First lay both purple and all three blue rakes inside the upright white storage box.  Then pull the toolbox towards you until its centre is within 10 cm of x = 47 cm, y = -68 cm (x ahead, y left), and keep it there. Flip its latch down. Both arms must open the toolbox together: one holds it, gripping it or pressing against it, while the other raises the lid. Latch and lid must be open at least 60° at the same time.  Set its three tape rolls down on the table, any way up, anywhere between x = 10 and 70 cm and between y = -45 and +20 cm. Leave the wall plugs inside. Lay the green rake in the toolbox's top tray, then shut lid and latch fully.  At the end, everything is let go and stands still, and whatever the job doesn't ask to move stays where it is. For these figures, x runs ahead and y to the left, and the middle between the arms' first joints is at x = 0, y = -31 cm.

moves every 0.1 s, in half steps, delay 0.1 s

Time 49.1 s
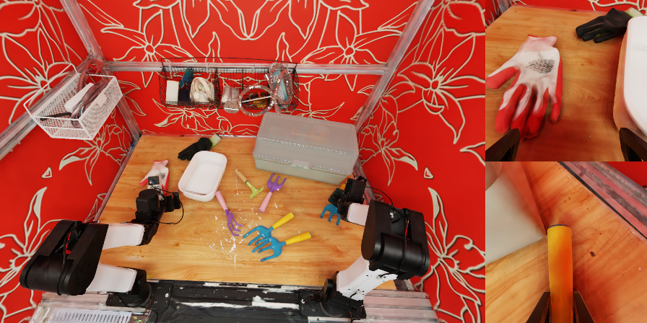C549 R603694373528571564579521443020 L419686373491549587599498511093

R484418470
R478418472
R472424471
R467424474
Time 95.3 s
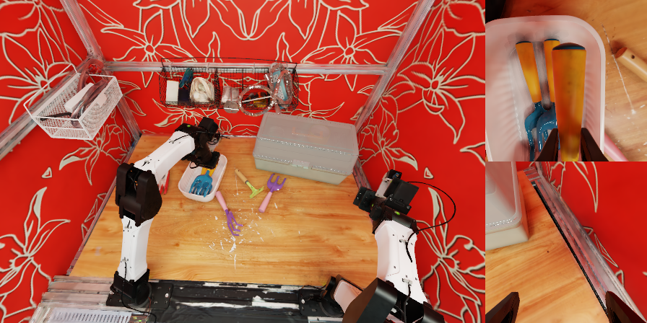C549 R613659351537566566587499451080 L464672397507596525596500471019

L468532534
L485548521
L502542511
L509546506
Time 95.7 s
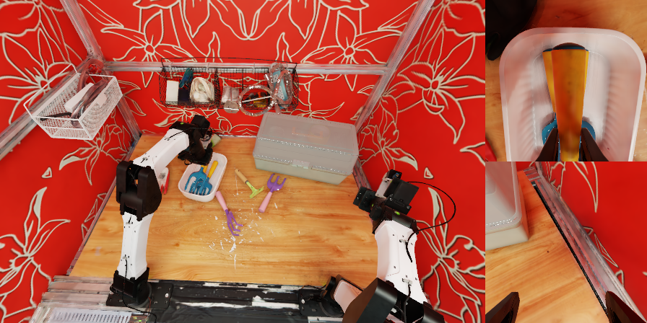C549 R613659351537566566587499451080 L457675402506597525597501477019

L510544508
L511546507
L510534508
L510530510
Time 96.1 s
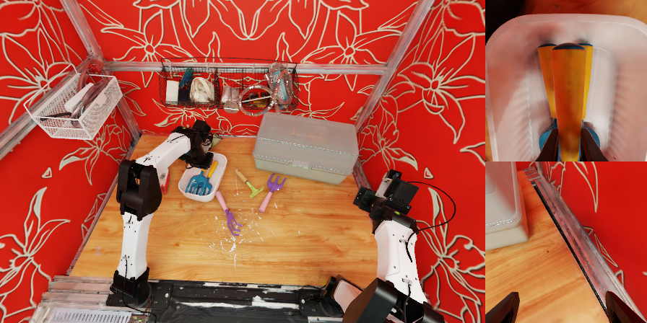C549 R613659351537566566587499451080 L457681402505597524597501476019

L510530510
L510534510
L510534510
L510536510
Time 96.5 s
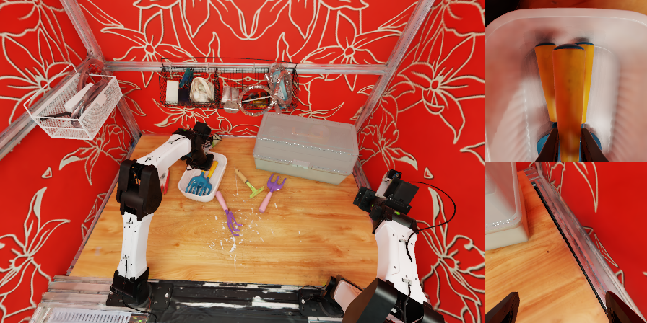C549 R613659351537566566587499451080 L457683402505597524597500476019

L510534510
L510528510502504498514
L510524510502502498512
L510520510502502498510
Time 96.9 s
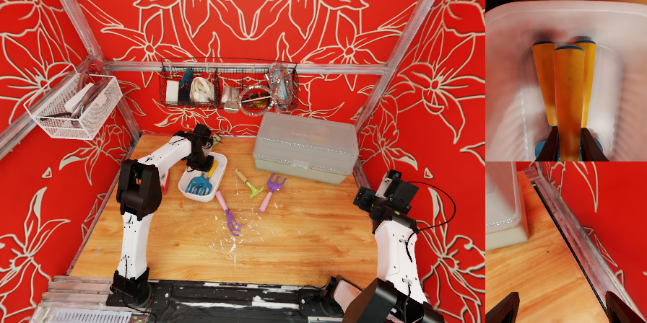C549 R613659351537566566587499451080 L458685402506597524597500476026

L507520506
L506520501
L506520501
L504520499
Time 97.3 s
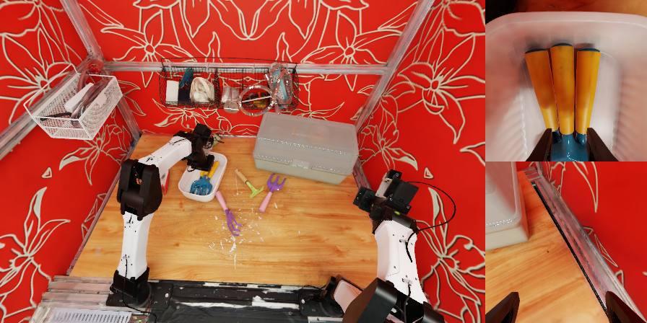C549 R613659351537566566587499451080 L458685403506596526597500476031

L504514499
L504506499
L504498499
L502496500
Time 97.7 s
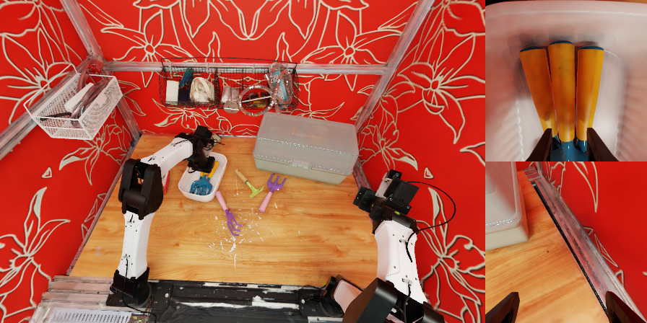C549 R613659351537566566587499451080 L458688403506597525597500476031

hold
L500470500
L500440500
L500414500
L500400500
L505408485498502502522
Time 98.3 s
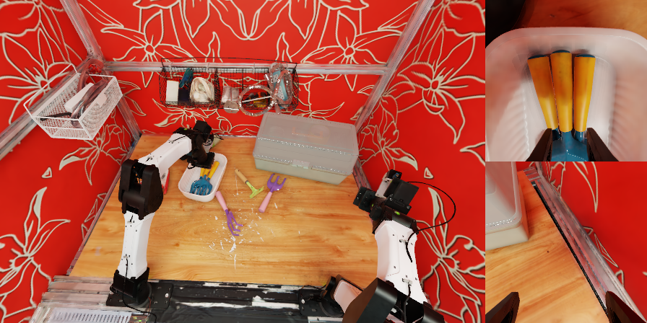C549 R613659351537566566587499451080 L459680405507596527597500475031

L512418472493502503522
L531456454491504504512
L552484442489508504500
L566506433488508506500
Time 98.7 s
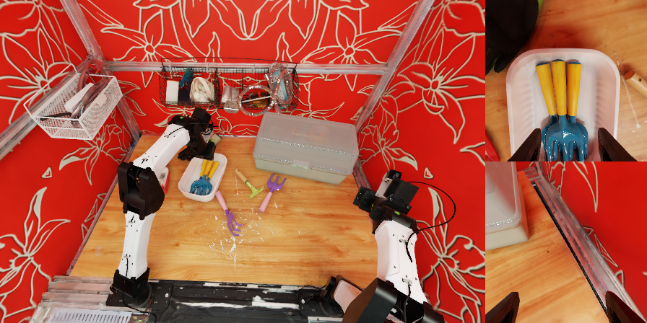C549 R613659351537566566587499451080 L462668404508595528596499473052

L568502435495506503500
L564496443500504502500
L561486448504502501500
L562466461511500498500
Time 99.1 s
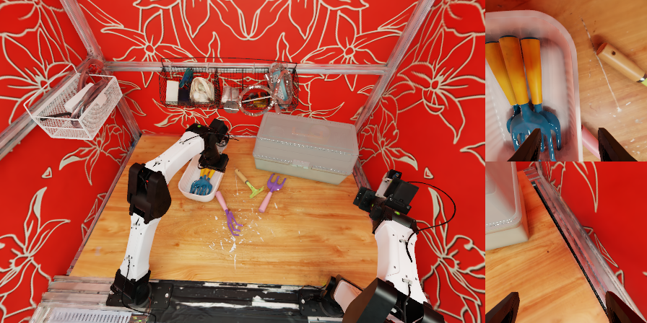C549 R613659351537566566587499451080 L475675393508598519594499466052

L564460463513500497500
L564462463513500497500
L562466461511500498500
L563470459511500498500
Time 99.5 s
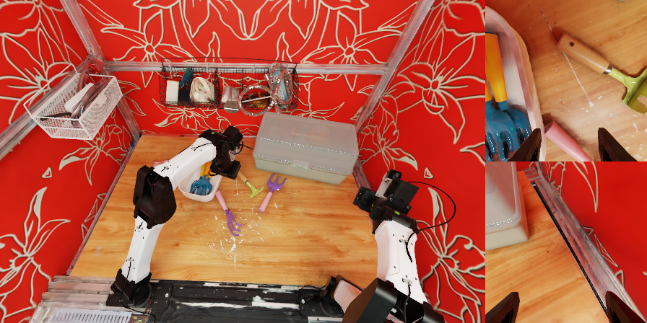C549 R613659351537566566587499451080 L487675386509598520592499461052

L562472461509500498500
L564476461509500498500
L564478463509500498500
L567486468508500500500
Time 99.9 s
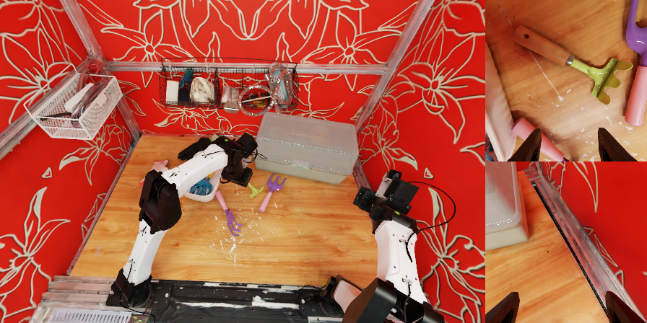C549 R613659351537566566587499451080 L498675377511597520590499457052

L568496472508500500500
L565516476506498501500
L561530477503496503500
L558532488505494503500
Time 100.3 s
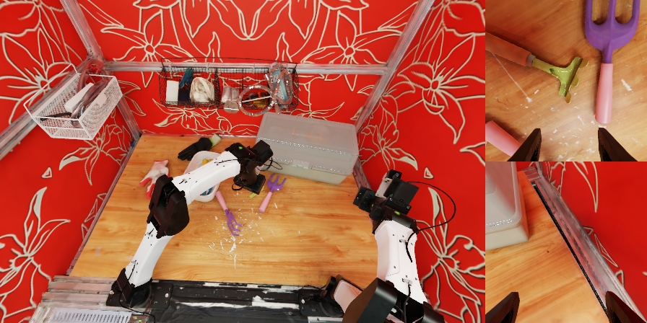C549 R613659351537566566587499451080 L510676371513597520588498453052

L551526499506494501500
L540520505508492500500
L521506507508492500500
L517502508508492500500
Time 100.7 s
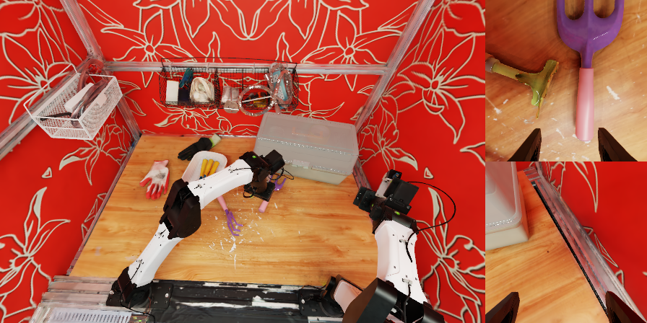C549 R613659351537566566587499451080 L518683368512597520588499453052

L519502508508494500500
L523506509506494499500
L519508506506496501500
L517504506506496501500
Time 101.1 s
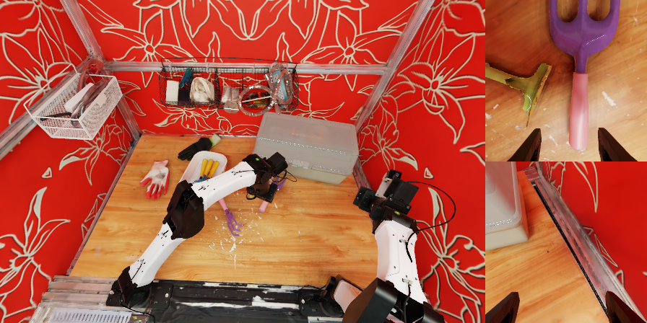C549 R613659351537566566587499451080 L521686368512597521589499454052

L513502505506496501500
L513500505506496501500
L512500503506496501500
L507498504506496501500
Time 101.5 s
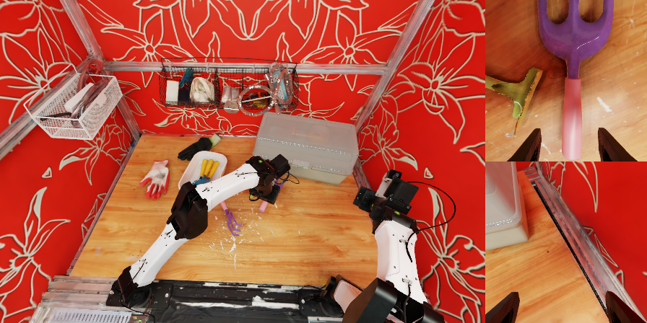C549 R613659351537566566587499451080 L523688368512597521589498454052

L503496505505496503500
L503492507506494501500
L500492508506494501500
L497492505505496503500
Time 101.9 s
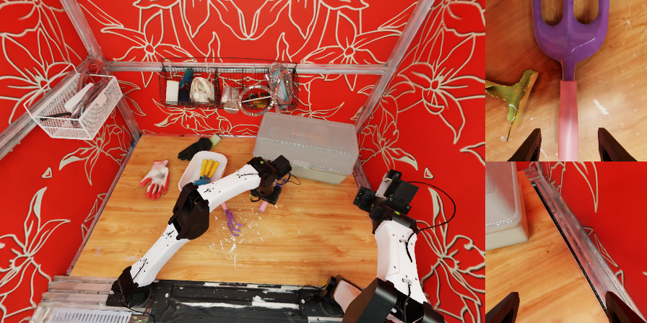C549 R613659351537566566587499451080 L524688368513597521589498454052

L497492505505496503500
L499492504503496503500
L498496502
hold
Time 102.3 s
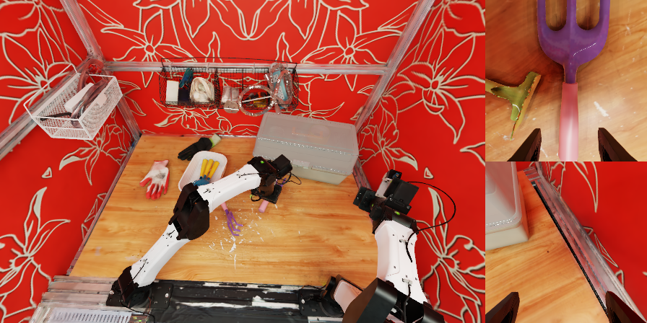C549 R613659351537566566587499451080 L525687369512596523589499455052

L495504497
L497504497
L498504498
hold
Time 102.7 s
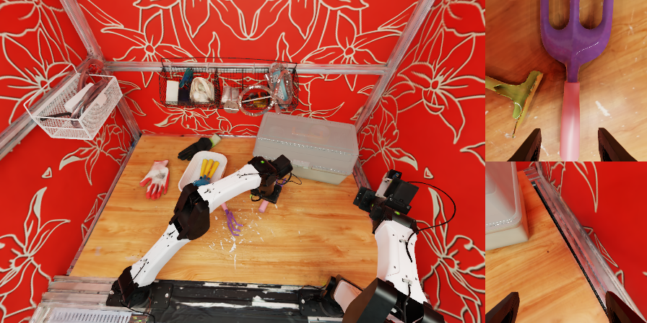C549 R613659351537566566587499451080 L524687369511597523590501456052

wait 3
L504520499
L507540497
L507560497
L504564499
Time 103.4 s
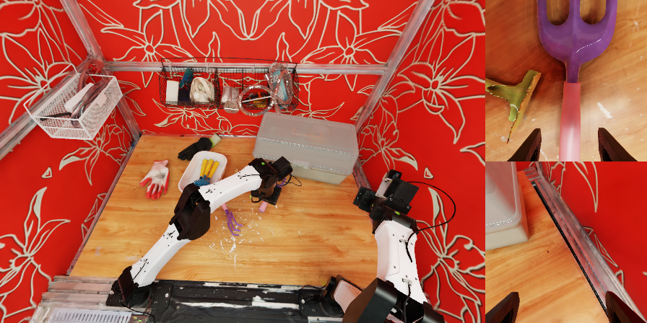C549 R613659351537566566587499451080 L524691368510597522590501456052

L507540504
L510518508505502495500
L510504508506502493460
L505504505503500497460
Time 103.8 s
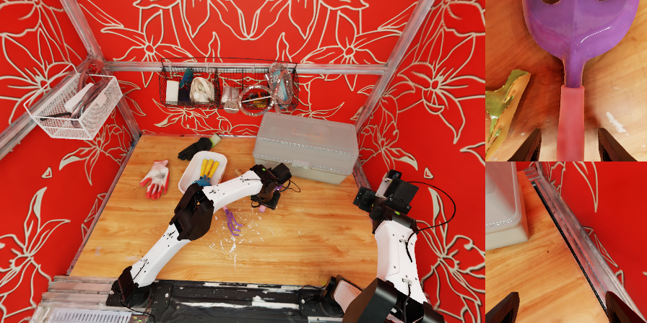C549 R613659351537566566587499451080 L524697368509597522590501456052

L502502502502500498467
L496502501500500500479
L496502501500500500479
L496502501500500500479
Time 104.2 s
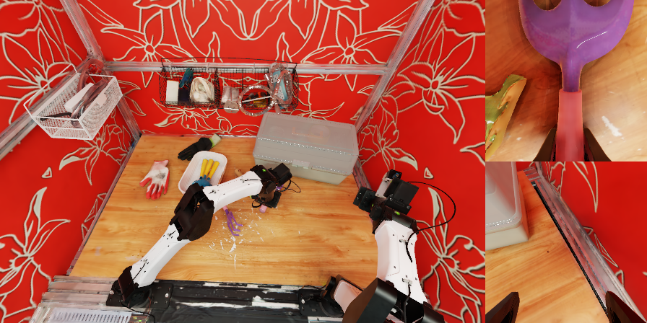C549 R613659351537566566587499451080 L525697368511597523590500455023

L495480495
L493456486
L486436478
L480416469
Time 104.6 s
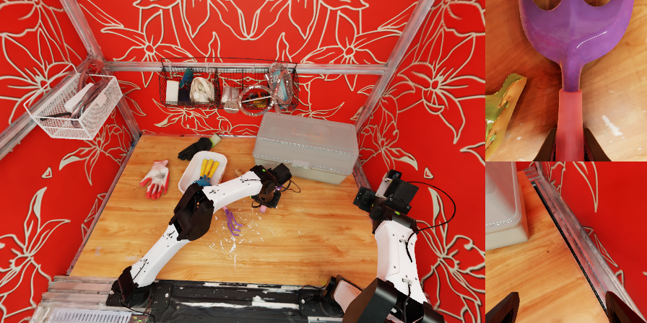C549 R613659351537566566587499451080 L525697368511597523590501455023

L476402462
L476390460
L476388462506500493490
L473394463506498493490
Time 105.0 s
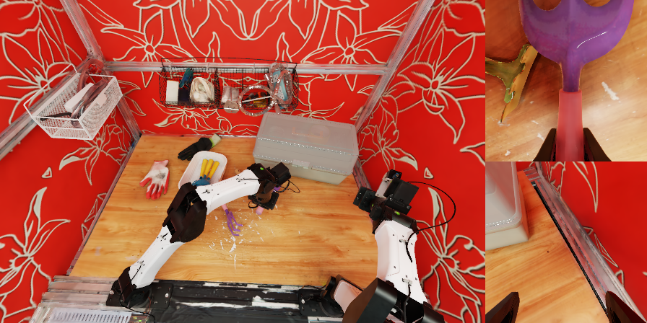C549 R613659351537566566587499451080 L521691363508597521589502455023

L471400463505498495490
L470406462503498495490
L479424475503498495490
L489442485503498495490
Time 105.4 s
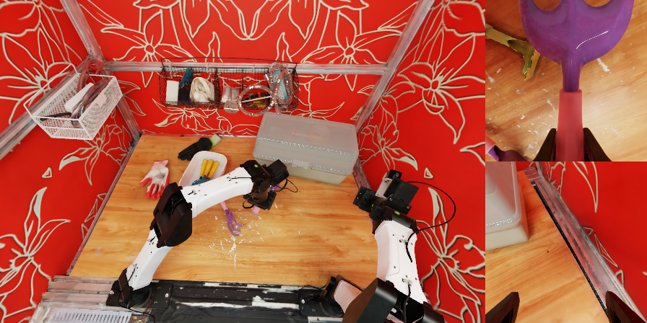C549 R613659351537566566587499451080 L517680357509597522589502455023

L497458493503498495490
L499466496
L501466496503498495490
L500466498503500495490
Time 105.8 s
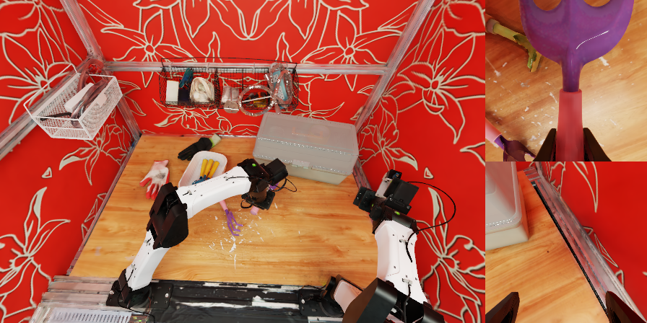C549 R613659351537566566587499451080 L515677356509597522589502455023

L502466498503500495490
L504468501505500495490
L504476501503500495490
L505484503
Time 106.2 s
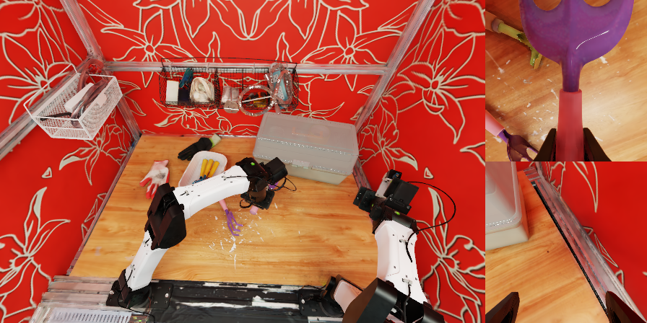C549 R613659351537566566587499451080 L515674355509597522589502455023

L505492503
L505498503
L503502503
L500506500
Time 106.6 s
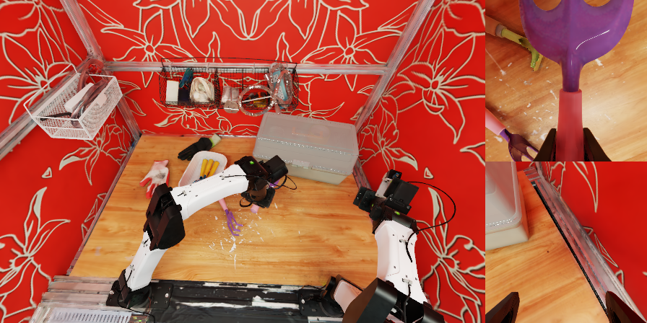C549 R613659351537566566587499451080 L515672355511597523589501455023

L500506500
L500506500
L500506500
L500506500
L500506500
L500506500
L500506500
L475504513500496500490
L452504524500492500490
L431500532500490500490
L425486543503486497490
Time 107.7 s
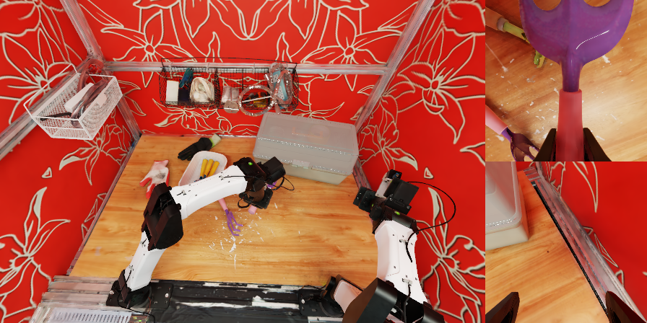C549 R613659351537566566587499451080 L511674356509597522590502457023

L428480545503488495490
L432482540503490495490
L432488538503492497490
L429492535500492498490
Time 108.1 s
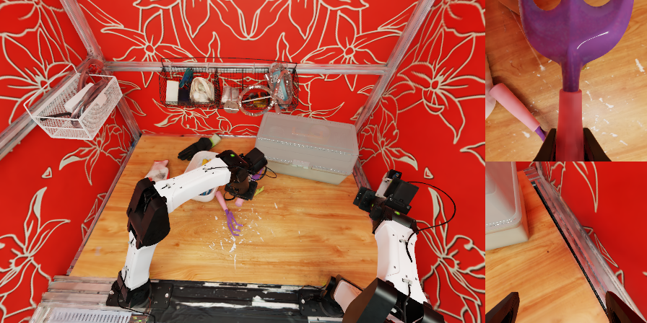C549 R613659351537566566587499451080 L499672363507597524594502466023

L429492535501494496490
L430492536501494496490
L430492536501494496490
L432490536503494497490
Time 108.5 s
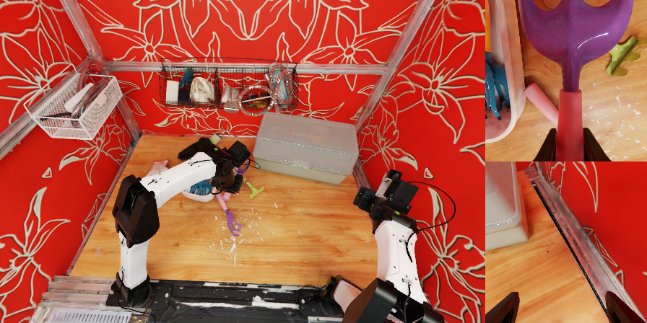C549 R613659351537566566587499451080 L486672369505597524596502472023

L431492534503494497490
L429492533500494498490
L431492534501492496490
L431492534501492496490
